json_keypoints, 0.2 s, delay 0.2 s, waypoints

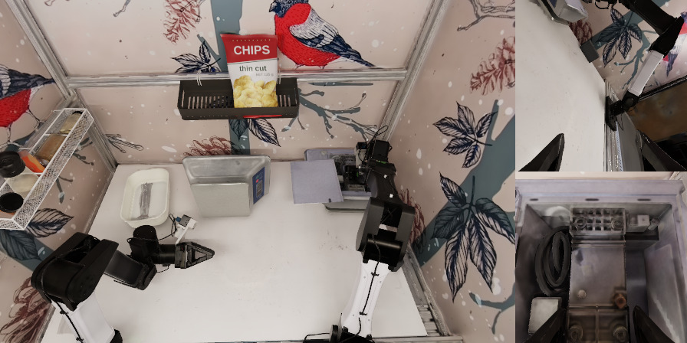R 541 -461 118, 61 -3 -79, -5 -100 0, 61. L 249 57 121, 0 -100 -7, -52 -6 85, 65. Camera -125 -85 900, 67 -1 -74, -3 -100 -1
{"right": {"points": [467.6, -457.0, 213.0, 543.0, -420.8, 117.9, 538.7, -501.4, 118.1]}, "left": {"points": [249.2, 177.0, 129.4, 227.3, 54.7, 157.2, 271.2, 59.8, 84.8]}}

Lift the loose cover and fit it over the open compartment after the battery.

{"right": {"points": [465.2, -450.2, 214.3, 538.6, -436.8, 118.6, 536.6, -473.2, 118.9]}, "left": {"points": [248.8, 176.9, 130.0, 226.9, 54.7, 157.8, 270.6, 59.8, 85.4]}}
